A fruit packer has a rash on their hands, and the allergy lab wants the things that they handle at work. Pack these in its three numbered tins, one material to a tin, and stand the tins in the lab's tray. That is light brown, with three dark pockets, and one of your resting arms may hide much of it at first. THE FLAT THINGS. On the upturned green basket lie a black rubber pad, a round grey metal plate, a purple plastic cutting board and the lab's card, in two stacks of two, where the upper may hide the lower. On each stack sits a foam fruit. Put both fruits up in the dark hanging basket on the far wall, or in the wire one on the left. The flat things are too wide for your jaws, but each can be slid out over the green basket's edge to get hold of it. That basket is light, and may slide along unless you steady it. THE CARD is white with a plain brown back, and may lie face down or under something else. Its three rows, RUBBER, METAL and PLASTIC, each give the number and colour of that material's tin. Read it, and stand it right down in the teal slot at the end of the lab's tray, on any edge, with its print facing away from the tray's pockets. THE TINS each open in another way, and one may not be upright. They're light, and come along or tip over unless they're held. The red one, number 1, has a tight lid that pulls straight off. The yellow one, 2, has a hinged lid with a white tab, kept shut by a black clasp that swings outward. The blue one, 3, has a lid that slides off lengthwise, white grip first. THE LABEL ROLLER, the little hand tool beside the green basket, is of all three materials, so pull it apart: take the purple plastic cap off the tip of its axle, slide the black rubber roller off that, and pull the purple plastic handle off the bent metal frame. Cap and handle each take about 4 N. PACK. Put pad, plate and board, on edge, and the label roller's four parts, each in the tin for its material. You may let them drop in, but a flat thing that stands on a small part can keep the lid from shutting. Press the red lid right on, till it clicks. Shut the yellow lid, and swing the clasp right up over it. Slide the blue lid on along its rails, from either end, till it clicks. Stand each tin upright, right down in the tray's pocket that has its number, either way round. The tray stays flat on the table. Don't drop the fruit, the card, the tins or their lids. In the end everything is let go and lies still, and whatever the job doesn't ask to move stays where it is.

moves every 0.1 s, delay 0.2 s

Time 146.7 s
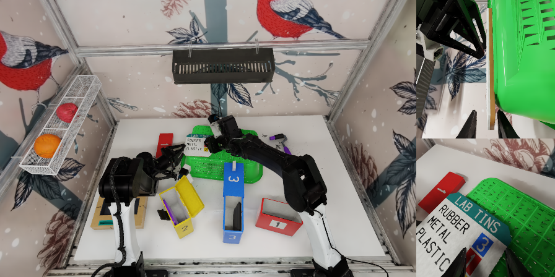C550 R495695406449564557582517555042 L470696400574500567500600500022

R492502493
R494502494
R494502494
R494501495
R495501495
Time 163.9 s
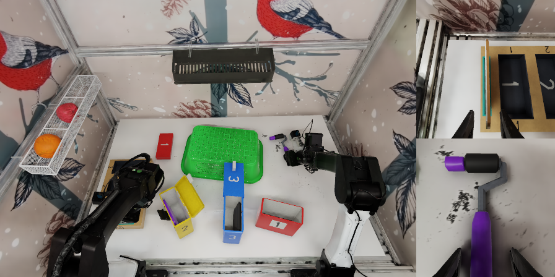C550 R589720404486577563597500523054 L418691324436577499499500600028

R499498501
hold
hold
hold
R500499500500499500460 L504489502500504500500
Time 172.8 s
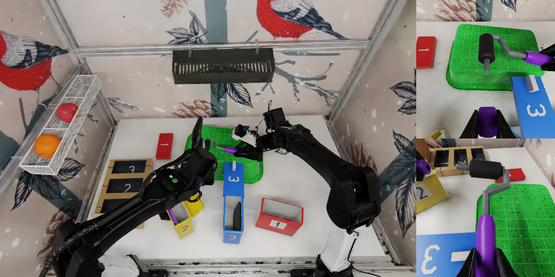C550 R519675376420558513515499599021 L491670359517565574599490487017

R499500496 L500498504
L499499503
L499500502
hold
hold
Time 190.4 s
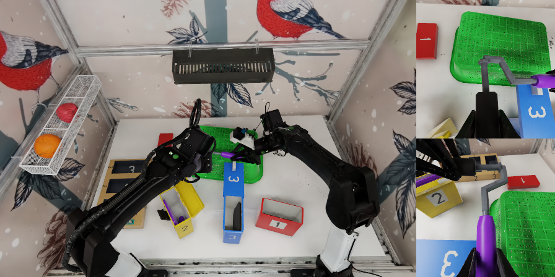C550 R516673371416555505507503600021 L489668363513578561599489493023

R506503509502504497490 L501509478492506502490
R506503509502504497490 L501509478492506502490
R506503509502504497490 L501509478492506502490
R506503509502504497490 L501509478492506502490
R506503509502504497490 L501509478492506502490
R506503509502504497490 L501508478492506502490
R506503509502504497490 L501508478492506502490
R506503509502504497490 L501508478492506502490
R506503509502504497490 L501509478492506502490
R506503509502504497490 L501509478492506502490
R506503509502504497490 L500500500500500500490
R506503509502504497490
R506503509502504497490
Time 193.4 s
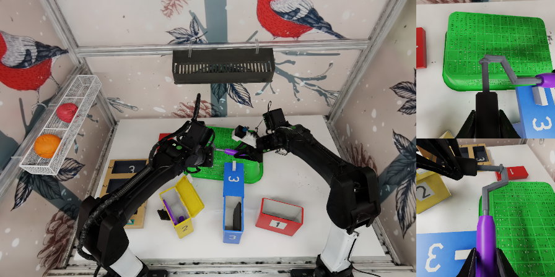C550 R520675375420559512515500599021 L491672370517580558598490485023

R494497495500497502490 L498498501494491499490
R496498497 L498501502491493499490
R498499499 L500504502490498500490
L500506502490502499490
L501507500493506499490
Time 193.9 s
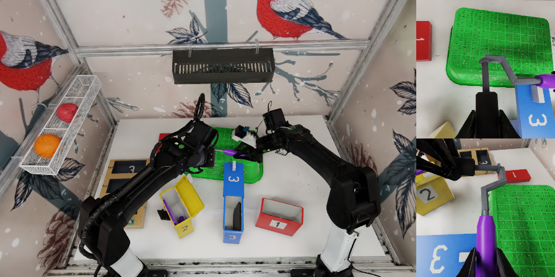C550 R519675374419558510513501599021 L491670368513583555599490491023

L503507499495509499490
L504505498500510499490
L505504496503511498490
L504503486503506498490
R500498503 L502501477503502498490
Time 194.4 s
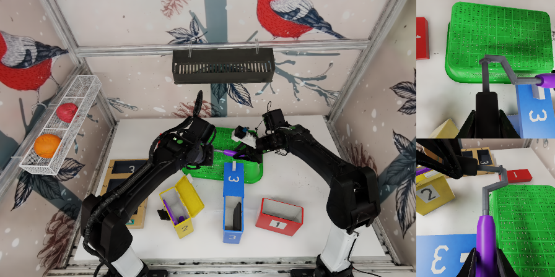C550 R519675373419558509512502599021 L490670368516584552599490486023

R501498505 L502500472502500498490
R503498506 L504501470500498498490
R505499510503503499490 L505503476
R506501512503504498490 L506506480496503500490
R507503513503505497490 L506509483494505500490
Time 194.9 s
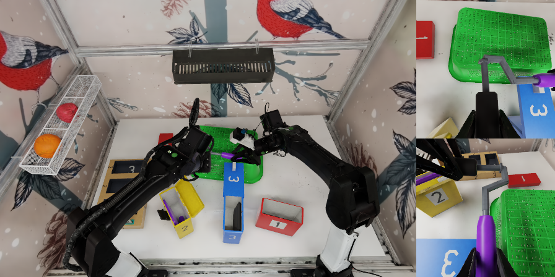C550 R516674370416555504507504600021 L488668363514579559599489491023

R507503514504505496490 L506509484494505500490
R507503513503505497490 L506509484494506500490
R507502512503505497490 L506509484494506500490
R506502512503505497490 L506508484494506500490
R506502512503505497490 L506507484493506501490
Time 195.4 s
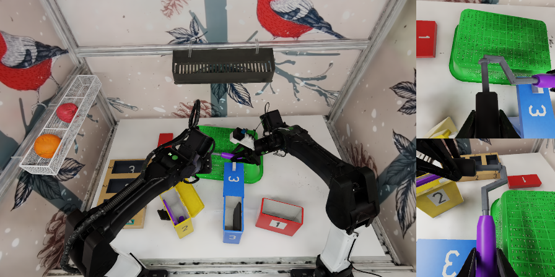C550 R516674370417555504507504600021 L488669362514579560599488492023

R506502512503505498490 L506507484493506501490
R506502512503504498490 L506507484494506501490
R506502512503504498490 L506507484493506501490
R506502512503504498490 L505507484493506501490
R506502511503504498490 L505507484493506501490
R506502512503504498490 L505507484493506501490
R506502511503504498490 L505507484493506501490
R506502512503504498490 L506507484493506501490
R506502511503504498490 L507507490493508501490
R506502512503504498490 L508508496493509501490
R506502511503504498490 L509508503493510501490
R506502511503504498490 L510508509492512501490
R506502510502504498490 L512508513492512500490
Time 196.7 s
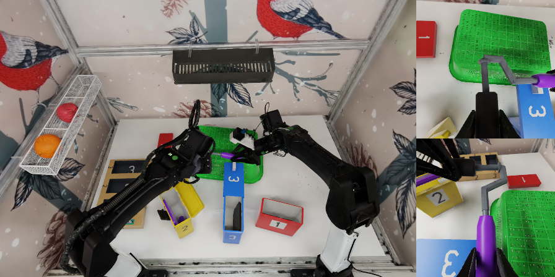C550 R516674371417555505508503600021 L488669363514579560599489492023

R504502506500503498490 L512507514493512500490
R501501501 L511506515494512500490
R499501498 L510506516495511500490
R498500496 L509503513499509499490
R496499494498498502490 L508501510503506498490
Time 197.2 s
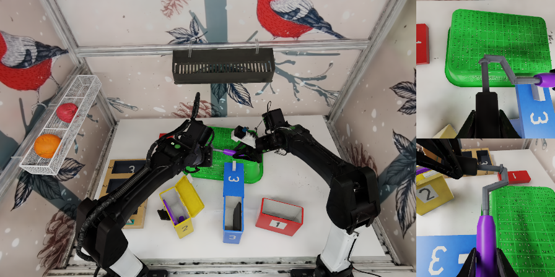C550 R519675374419558511513499599021 L490670369517582554598489485023

R495498493498497502490 L507499507506503497490
R495498493498497502490 L506499504509502497490
R494497493498497502490 L504496503509497497490
R494497493499497503490 L503494503509492498490
R495497494499497502490 L502494503505490499490
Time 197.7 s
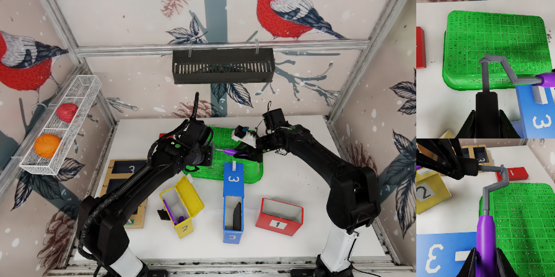C550 R520675375420559512515499599021 L491672370520581556598489482023

R496498495500497502490 L500496503501488499490
R497498496 L500497504497489498490
R497498497 L499498505494489498490
R499499498 L500502505491492499490
L500506505489495500490
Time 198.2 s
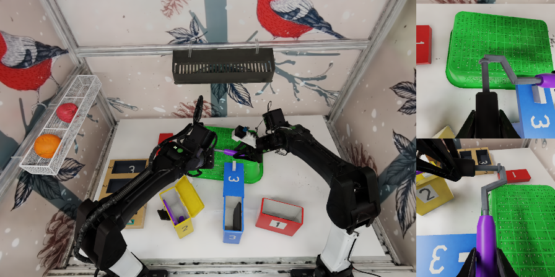C550 R519675374419557510513500599021 L490670368514581557599490490023

L501506504490500499490
L502508503491505498490
L503507502494508498490
L504507501497511498490
L505506500501512499490
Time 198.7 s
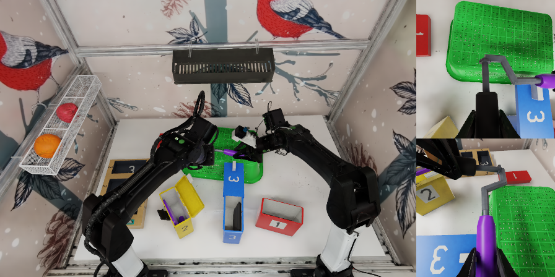C550 R519675374419557510512500599021 L490669368514585550599489491023

L506505498504512498490
L504503487505507498490
R499499503 L502501478503502498490
R499498504 L502500473502499499490
R502499506 L503502471500498500490
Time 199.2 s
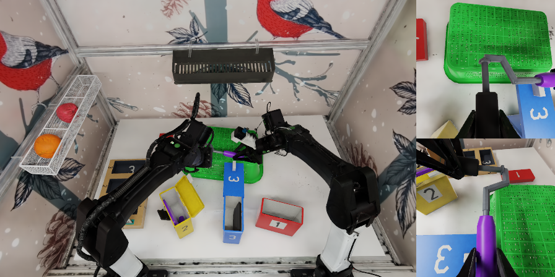C550 R518675372418557507510502599021 L489670366517582554598489486023

R505501509502504498490 L505505476
R507503512503505497490 L506507481496502500490
R508504514504506496490 L507509485494504500490
R508504514504506495490 L507510486494505500490
R508505515504506495490 L507510486494506500490
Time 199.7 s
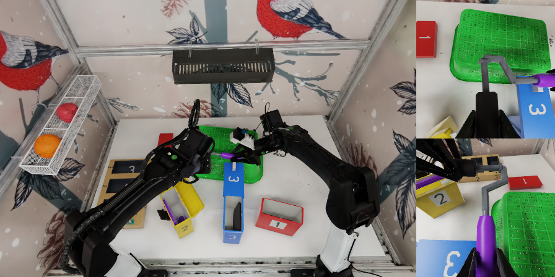C550 R516673370416554503506504600021 L488668362514579560599489492023

R508504514504506496490 L507510486494506500490
R507504513503506496490 L507509486494506500490
R507503513503505496490 L507509485494506500490
R507503513503505496490 L507509485494506500490
R507503513503505496490 L506509485494506500490
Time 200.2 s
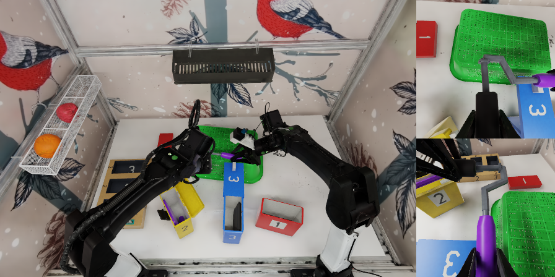C550 R516674370416554503507504600021 L488668362514579560599489492023

R507503513503505496490 L506508485494506500490
R507503513503505497490 L506508485494506500490
R507503513503505497490 L506508485493506500490
R507503513503505497490 L506508485493506500490
R507503513503505497490 L506508485494506500490
R507503512503505496490 L506508485494506500490
R507503512503505496490 L508508491493507500490
R507503513503505497490 L509508497493509500490
R507503513503505497490 L510508504492511500490
R507503512503505496490 L512509510492512500490
R507504509501505497490 L513509513492513500490
R505503505500503498490 L513509514493513500490
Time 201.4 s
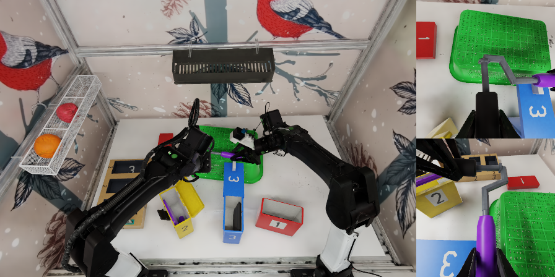C550 R517674372417555507508501600021 L488668365515580559599489490023

R502502501 L512506515494513500490
R500501498 L512505516494512499490
R498501495 L511504512498510499490
R497500493498498501490 L509502508502507498490
R495499492498497501490 L508500505507504498490
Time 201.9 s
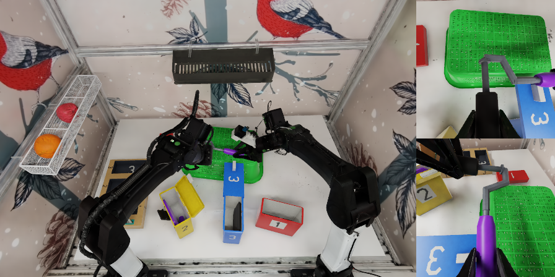C550 R519675375419558512514498599021 L490670370519583553598489483023

R495499492498497501490 L507500503510503497490
R495498491498497502490 L505496502510498497490
R494498492498497502490 L504494502509494498490
R495498494499497502490 L503494503506490498490
R497498495 L502496503504488498490
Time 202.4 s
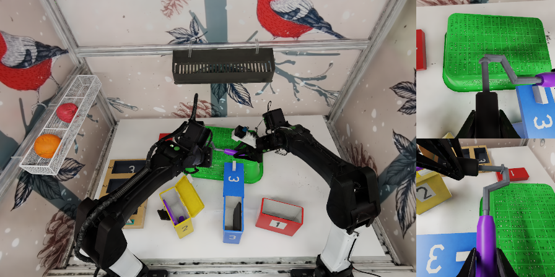C550 R519675375420558512514499599021 L490671370519579558598490482023

R498499497 L501497504500488498490
R499499497 L499497504497487498490
R499499497 L499498505493490498490
L499502506491492499490
L500505506489495500490
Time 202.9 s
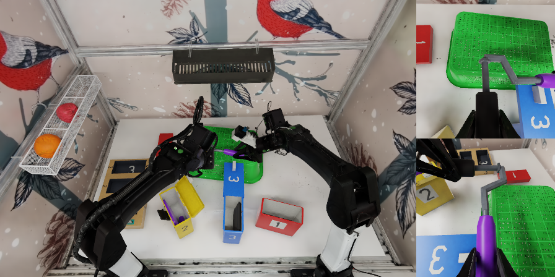C550 R519675374419557510513500599021 L490670367513581558599490491023

L500506505488498499490
L501507504490503498490
L502508503492507498490
L504507503496510498490
L505506502499512498490
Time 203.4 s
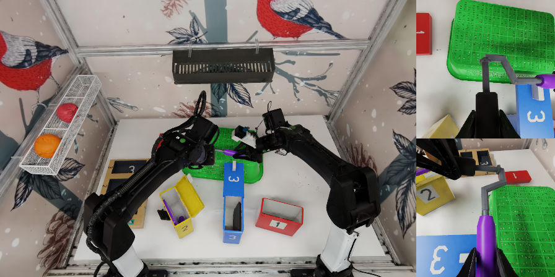C550 R519675374419558510512500599021 L491670367513586549599489492023

L506505500503513498490
L507504498506513497490
R499498503 L505501488505507497490
R499498504 L503500479504502498490
R500498504 L503500474503499499490
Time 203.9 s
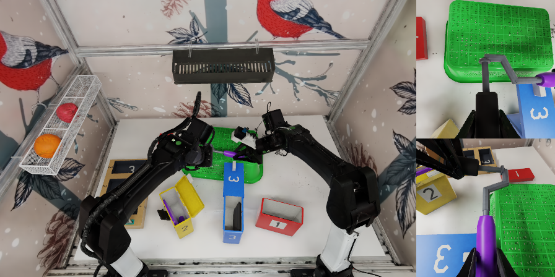C550 R519675373419558508512502599021 L490671367517584551598489485023

R502499507 L503501470501497499490
R504501509503503498490 L505504476
R507502512503505497490 L506506481496502500490
R508503514504506496490 L507509485494504500490
R509504515504506496490 L507509486494505500490
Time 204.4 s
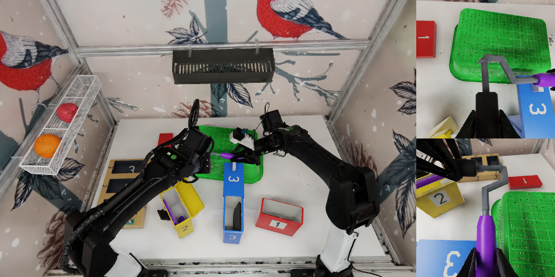C550 R516673370416554503506504600021 L488668362514579560599489491023

R509504515504506496490 L507509486494505500490
R509504515504506496490 L507509486494505500490
R508504514504506496490 L507509487494506500490
R508504514504506496490 L507509487494506500490
R508504514503506496490 L507509487494506500490
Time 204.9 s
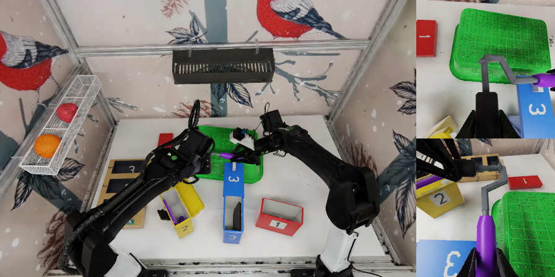C550 R516673370416554503506504600021 L488668362514579560599488492023

R508504514503506496490 L507508487494506500490
R508504514504506496490 L507508487494506500490
R508504514504506496490 L507508487494506500490
R508504514503506496490 L507508487494506500490
R508504514503506496490 L507508487494506500490
R508504514503506496490 L507508487494506500490
R508504514504506496490 L507508487494506500490
R508504514504506496490 L507508491493505500490
R508504514503506496490 L506508494493505500490
R508504514503506496490 L506508498492504499490
R508504514504506496490 L507508501491504499490
R508504514503506496490 L506508504491503499490
R508504513503505496490 L506508506492503498490
R507503510502505497490 L506507507492503498490
R506502508501504498490 L505506507493503498490
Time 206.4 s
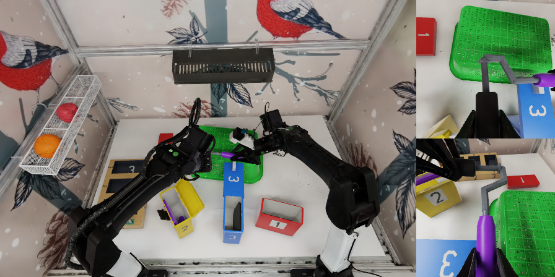C550 R516674371417556506508502600021 L488669363514581557599488493023

R505501505 L504505505494503499490
R503501502 L502505501495503499490
R502501500 L501505499495502500490
R502501500 L501505499495502500490
R502501500 L501505499495502500490
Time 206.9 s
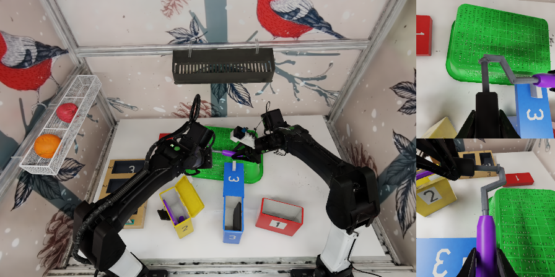C550 R517674373418556509511500599021 L489669366515582555599486493023

L501505499495502500490
L501505498496502500490
L500504498497502501490
L500504497
L500504497
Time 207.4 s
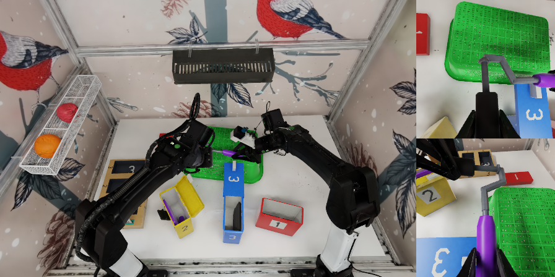C550 R518674373418557509511500599021 L490669366516583553599485493023

L500503497
L500503497
L500503497
L500503497
L500503497499500501490
L500503497500498501490
L500503497501497501490
L500503497501495501490
L500503498502494501490
L500503498503493501490
L499503498503494501490
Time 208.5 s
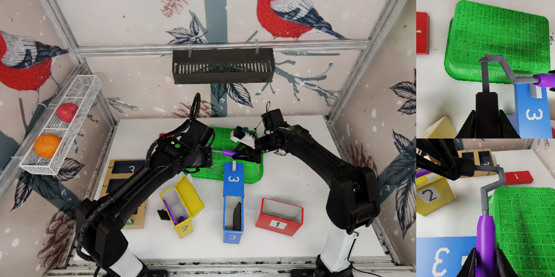C550 R518675373419557509512500599021 L490670366516584553599485494023

L499503499502495501490
L498502497502496501490
L498502495502496501490
R499499499 L498502493502496501490
R499498499 L498501491502496500490
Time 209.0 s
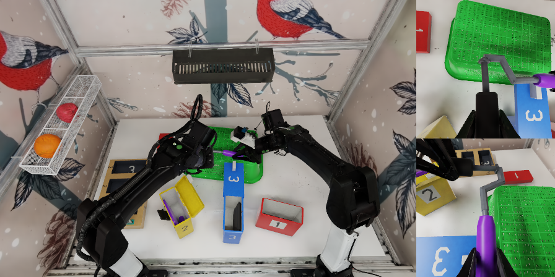C550 R518675373419558509512501599021 L490670366514583553599486496023

R498497500 L497500490502497500490
R498496501 L497498489502497500490
R498496501 L496498490502497500490
R498496502 L496499491
R499496502 L497499491
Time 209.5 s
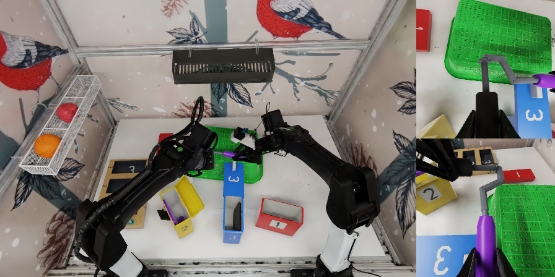C550 R518675372419558508511502599021 L490670365514583554599485497023

R499496502 L497500492
R499496502 L497500492
R499496502 L496500492
R499496502 L497499492
R499497502 L497500492
R499496502 L497500492
R499496502 L497500492
R499497502 L496499492
R499496502 L496500492
R499496502 L497499492
R499496502 L497500492501497501490
R499496502 L497500492501495501490
R499497502 L498500492502493501490
R499497502 L498500492502492501490
R499496502 L498501493502491501490
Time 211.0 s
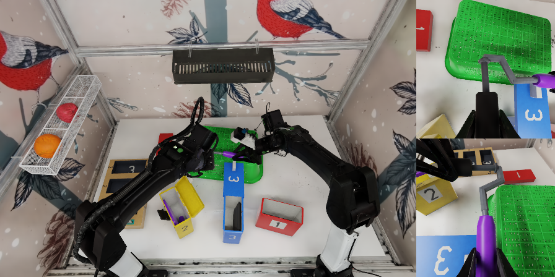C550 R518675372419558508511502599021 L490670364513582555599486498023

R499497503 L498501494502491500490
R499497503 L498501494502492500490
R499496502 L498501496502493500490
R494495494498497503490 L495497503505492499490
R491499484495495502490 L492488517511489497490
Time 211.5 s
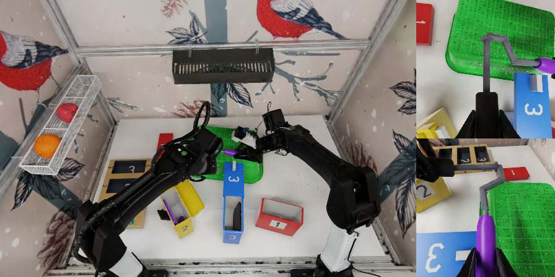C550 R520675376420559514515497599020 L492673359511586551599489498023

R491501481494494501490 L493482524515487496490
R493501482494495501490 L493479526517487496490
R494502484494495500490 L494478528518487495490
R497502488495496500490 L495477530519487495490
R499502492497498500490 L495475531519487495490
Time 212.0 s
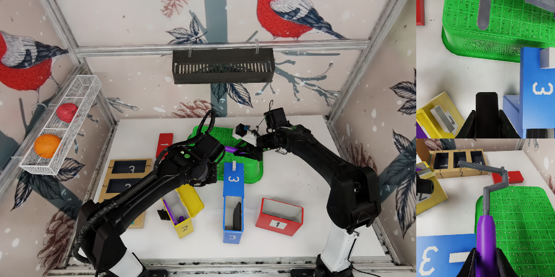C550 R519674376419557513515498599020 L491677352509591541600492496023

R500503496 L495474532520487495490
R501503498 L495474532520487495490
R501503499 L495475532520488495490
R501503499 L497478531518490496490
R500503500 L499483527515492498490
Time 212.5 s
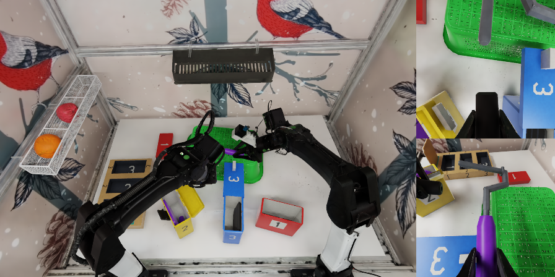C550 R519674374418557510513501599021 L491675353509589545599489500023

R500503500 L500487523512494499490
R500503500 L500490519510496499490
R500503500 L501493514507497499490
R500502500 L501496509504499500490
L501499504
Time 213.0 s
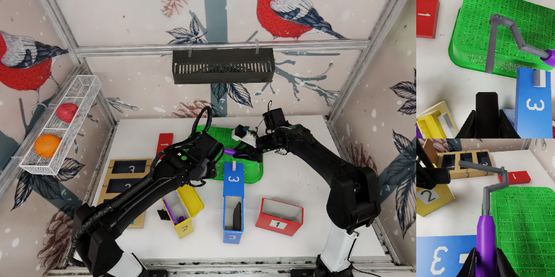C550 R519674374418557510513501599021 L491672358508584554599487505023

hold
hold
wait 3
L500501491
L499500482
L502498466494501499490
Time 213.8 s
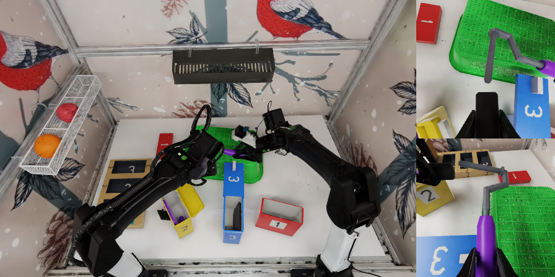C550 R519674374418557510513501599021 L491671359508582557599487506023

L504497451488501497490
L518494436476501494490
L530492428465501491490
L544495425456501488490
L548509421447502490490
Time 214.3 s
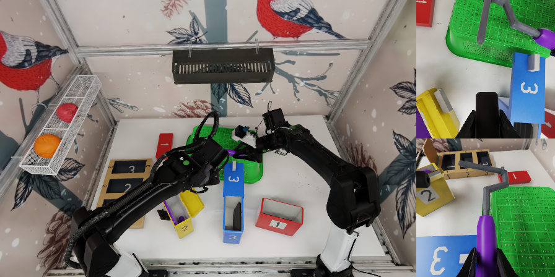C550 R519674374418557510513500599021 L495669348511588547599485505023

L540525425447502493490
L533530432451502494490
L518526447464501496490
L511521462475501496490
L504513473484500498490
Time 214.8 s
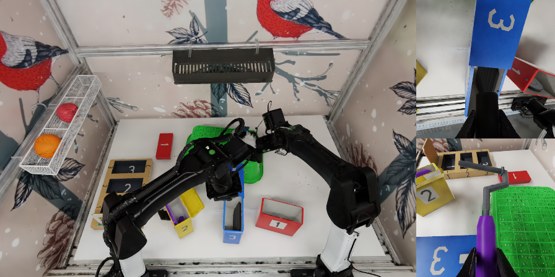C550 R519674374418557510513500599021 L513675327525597495596476513023

L502508480489500499490
L501503486493500499490
L500503487494500500490
L499503488494500501490
L498503488494500501490
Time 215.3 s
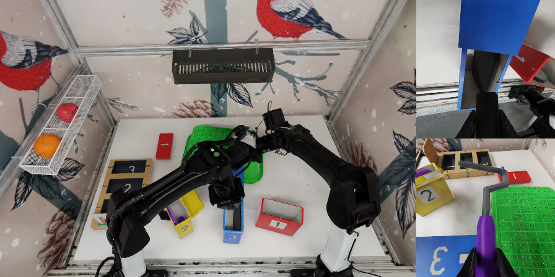C550 R519674374418557510513500599021 L515677323527595486596475515023

L498503489495500501490
L497503491496500502490
L498500493
L498499497
L499499499
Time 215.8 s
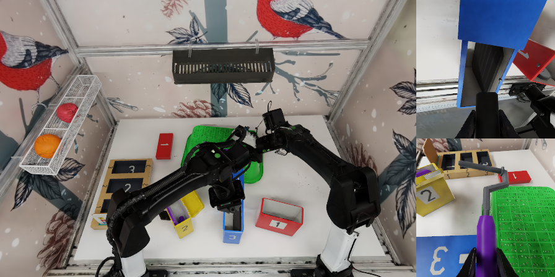C550 R519674374418557510513500599021 L515678321527595482596476516023

hold
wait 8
L501503503
L502507504502500499490
L502511505
L502514506503499499490
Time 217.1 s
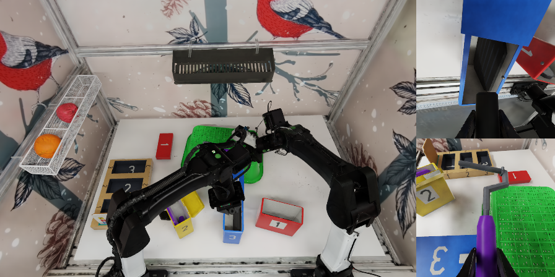C550 R519674374418557510513500599021 L514678320526595481596477516023

L501512505
L501507504
L500503503502500499514
L499503502501500499514
L498503501501500500512
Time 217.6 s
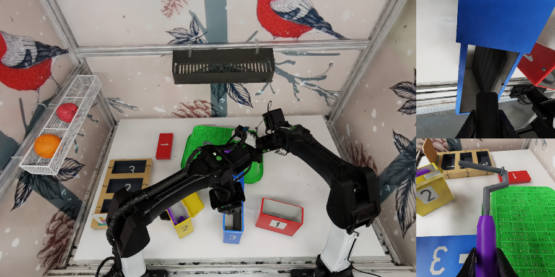C550 R519674374418557510513500599021 L515681321527595483596476516024

L498502501
hold
L499498501
L499498500
L499498500
